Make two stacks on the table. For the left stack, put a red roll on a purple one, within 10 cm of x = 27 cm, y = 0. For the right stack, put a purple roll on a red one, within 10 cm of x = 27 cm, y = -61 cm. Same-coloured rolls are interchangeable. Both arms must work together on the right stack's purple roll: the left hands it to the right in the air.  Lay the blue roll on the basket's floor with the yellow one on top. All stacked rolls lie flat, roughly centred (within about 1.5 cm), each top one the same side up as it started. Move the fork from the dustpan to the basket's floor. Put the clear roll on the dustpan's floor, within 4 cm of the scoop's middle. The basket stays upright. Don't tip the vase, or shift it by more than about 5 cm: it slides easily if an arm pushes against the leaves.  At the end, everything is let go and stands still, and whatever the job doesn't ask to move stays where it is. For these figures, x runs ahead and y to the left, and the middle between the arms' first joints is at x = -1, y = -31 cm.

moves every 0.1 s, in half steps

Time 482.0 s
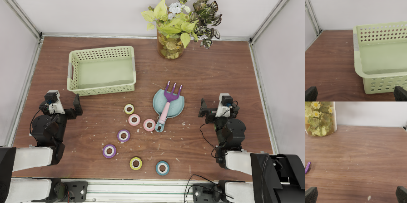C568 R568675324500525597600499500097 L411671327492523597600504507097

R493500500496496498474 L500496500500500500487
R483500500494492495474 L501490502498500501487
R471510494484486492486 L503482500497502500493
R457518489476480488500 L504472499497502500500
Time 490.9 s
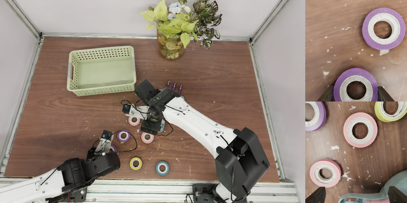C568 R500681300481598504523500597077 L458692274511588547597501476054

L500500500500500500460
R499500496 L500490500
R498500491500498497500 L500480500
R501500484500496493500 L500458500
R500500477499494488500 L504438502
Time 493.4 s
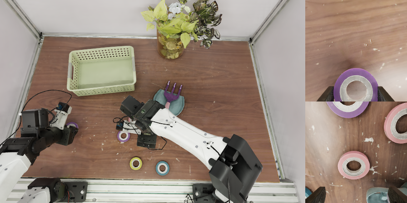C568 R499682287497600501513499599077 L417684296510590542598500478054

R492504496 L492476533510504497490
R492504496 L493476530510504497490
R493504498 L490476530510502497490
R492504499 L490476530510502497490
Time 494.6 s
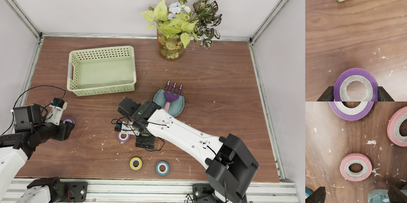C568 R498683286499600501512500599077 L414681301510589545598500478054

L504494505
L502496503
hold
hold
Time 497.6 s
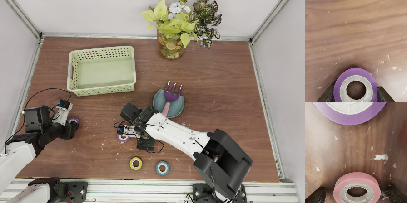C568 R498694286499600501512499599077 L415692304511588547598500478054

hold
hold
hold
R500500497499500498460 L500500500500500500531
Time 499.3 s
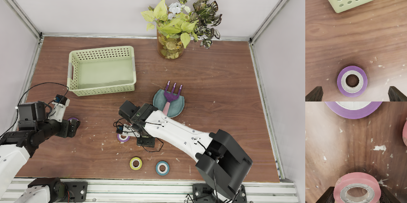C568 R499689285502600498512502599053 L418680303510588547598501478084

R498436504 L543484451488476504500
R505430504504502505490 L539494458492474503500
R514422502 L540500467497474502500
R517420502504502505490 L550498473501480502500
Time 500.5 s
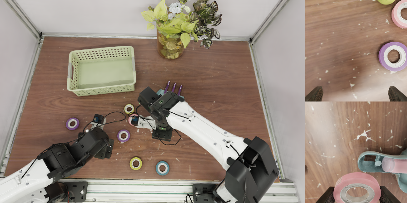C568 R514678289502600497517502598053 L453680284509589545598500480084

R542486523512500509490 L554480485508494497500
R555488524510500507490 L568482474507498500500
R541484522510500507490 L552484483506498498500
R541486522510500507490 L549484486506496498500
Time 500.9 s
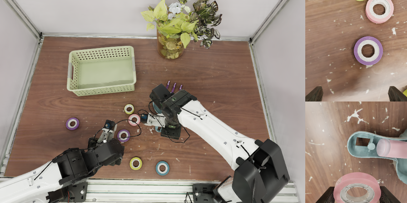C568 R522679291502600497520502598053 L463680279511589545597500476084

R544488522510500507490 L552484483506496498500
R558490521509502506490 L570484473506500501500
R543488521509500506490 L554486482
R543488521509500506490 L550488483506498501500
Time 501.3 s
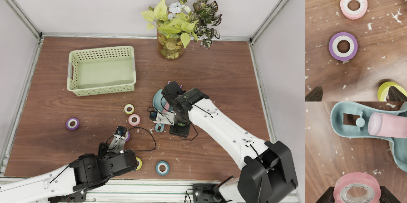C568 R530680293502600497523503597053 L473680274513589545596499473084

R547490520509500506490 L552492479506500501500
R560492520509502506490 L567492473504502502500
R546490518509502506490 L552492479
R543490518511500504490 L550492480506498501500
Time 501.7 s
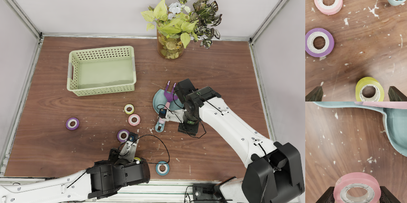C568 R539681294501600496526503596053 L483680268515589544595499470084

R546490518511500504490 L552494476507498502500
R559492519510502503490 L564496469505500504500
R568492521510506503490 L572496463505502504500
R567494520510504503490 L569496466505502504500
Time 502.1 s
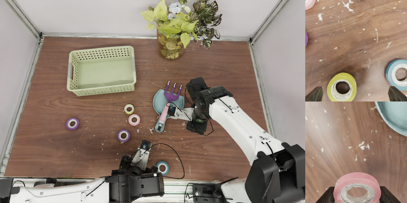C568 R548682296501600496530504595053 L494681262516589543594499467084

R560494517510502503490 L563496471507500502500
R544492515510500503490 L540496483507498502500
R535490514511498502490 L530496490506498505500
R531490512511500502490 L527496492506498505500
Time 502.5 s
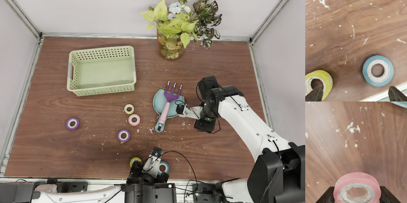C568 R555683297501600496533504594053 L503681257517589543594499466084

R533490510511500502490 L530498490506500505500
R531488512510502500490 L526498491508500504500
R524486512510500500490 L520498493508500504500
R520486510508500501490 L516496498507500502500
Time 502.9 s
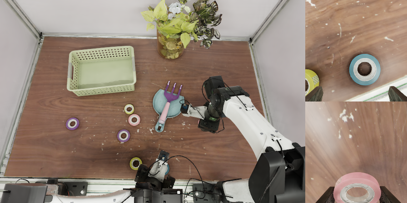C568 R559684298500600496535504594053 L508682254518589543593498464084

R520488510508500501490 L513496500505500504500
R520488510508500501490 L513496500505498504500
R518488511508500501490 L514498499505500504500
R517488510508500501490 L513498498506500505500
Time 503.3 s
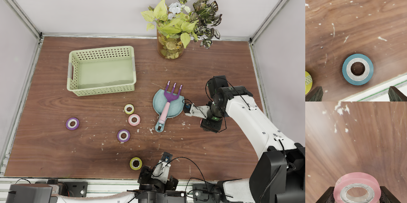C568 R561684298500600496536504593053 L510682253518589543593498464084

R513490510508500501490 L508498501506500505500
R509488508508500501490 L504496505506498505500
R504488509508498501490 L499496508506498505500
R504488509508498501490 L496496508506498505500
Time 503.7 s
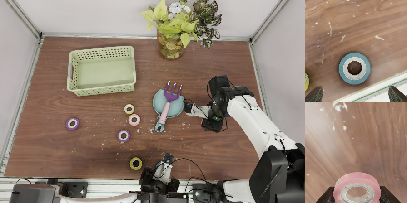C568 R562684298500600496536504593053 L511682252518589543593498464084

R504488509508498501490 L499498508506500505500
R504488509508498501490 L499498508508500504500
R503488508508500501490 L498498507505500504500
R504490505507500500490 L498498504
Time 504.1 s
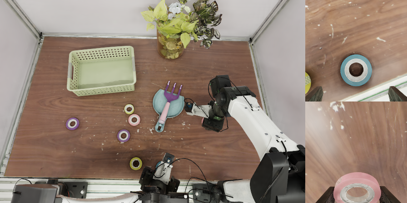C568 R562683299500600498536501593053 L511682253517588545593500464084

R501494502
hold
R500504497
hold
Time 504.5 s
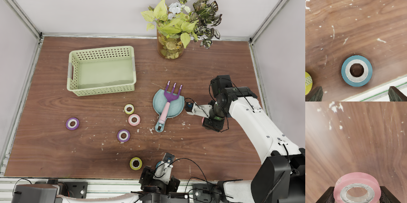C568 R562682299500600500535500594053 L511681253516588545594501465084

hold
hold
R500518500 L502522506
R500530500 L502538513
R500538500 L503550518
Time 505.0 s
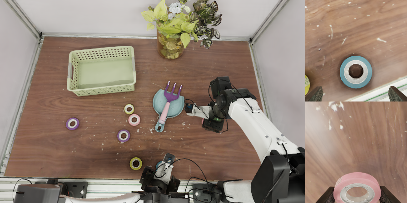C568 R562684299500600500535500594053 L511684253516588545593502464084

R500536503 L502550516
R499536506 L503538518
R499534506 L506526515
R499532506 L506518511
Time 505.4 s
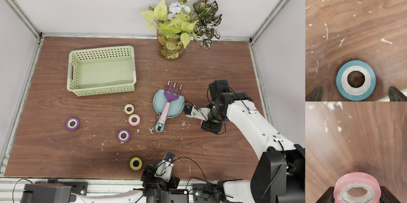C568 R562689299500600501535499594053 L512689255516588546593502463084

R499530506 L503518510
R498530504 L500518510
R500530503 L498518511
R498528501 L498518511
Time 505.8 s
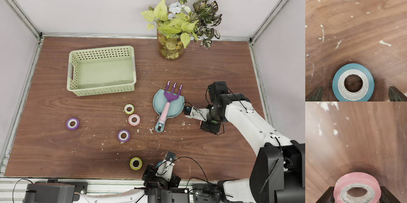C568 R562692299500600501535499594053 L513690255517587546593501463084

R498522501 L497516510
R498516501 L496514508
R500512500 L495512506
R499512498 L495510506
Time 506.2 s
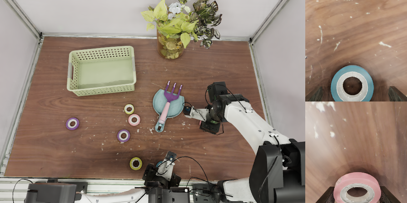C568 R562693300500600502535498593053 L514691256517587546593501463084

R500512497 L492510506
R499512496 L494510505
R499510496 L496508501
R499506498 L499504498
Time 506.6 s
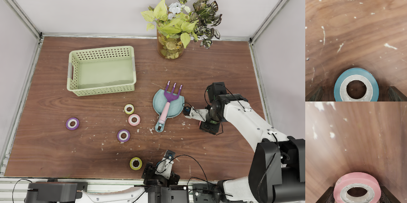C568 R562694299500600500535500594053 L513692257516588546593502464084

hold
hold
hold
hold
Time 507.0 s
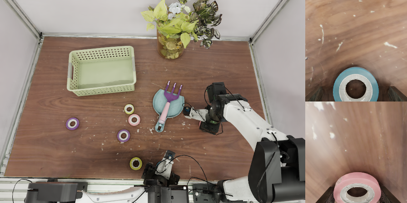C568 R562694299500600500535500594053 L513692256516588545593501464084

R500498500500500500514 L500498500500500500460
R500500500500500500514 L500498500500500500460
R500498500500500500513 L500498500502500499460
L500498500502500499460
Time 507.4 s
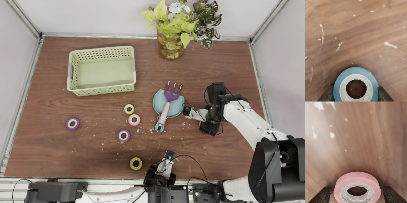C568 R562694299500600500535500594066 L513692256516588545593501464053

L500498500500500500460
L500498500500500500460
R500494500 L500486500
R500490500 L500476500
R500482500 L501448502502498499490
R500476500 L501422504
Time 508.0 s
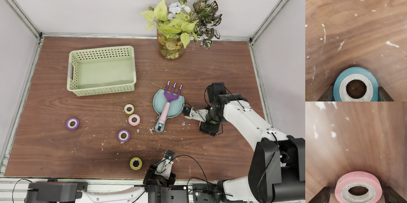C568 R562694299500600499535501594066 L512691256515588545593503464053

R500470503 L488410524502490499490
R499464506 L472406543502484499490
R499462506 L454416559501478502490
R499466506 L461440544500484503490
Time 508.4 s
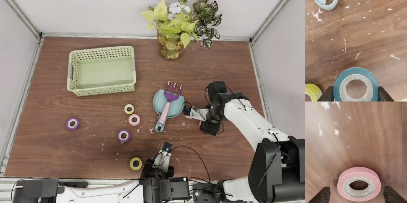C568 R562692299500600498535502593066 L508681263510588546595504470053

R499462506 L462448546500484500490
R501460504 L464450552500482497490
R499454506 L459446563501480494490
R499452506 L455448571502478493490
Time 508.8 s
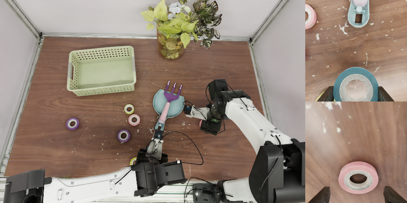C568 R562689299500600498535502593066 L502677272505588546598505481053

R498454504504500502500 L454452569501480494490
R498456501504502502500 L453460567500482497490
R488452494506504505500 L450466567502482499490
R476446488506508508500 L450466567500482497490
